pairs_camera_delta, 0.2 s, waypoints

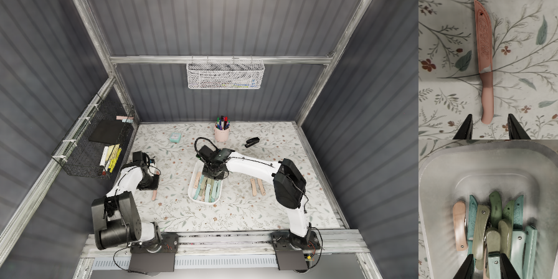R 6 180 873, -18 40 90, 95 30 5, 25. L -286 239 865, 2 51 86, 100 -3 -1, 35. Camera 880, 0 -64 -77

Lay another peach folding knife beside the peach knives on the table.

R: position x=-28 y=-18 z=-8 rotation rx=+3.5 ry=-2.3 rz=+4.1 grip=-1 | L: position x=+0 y=+0 z=+0 grip=+1
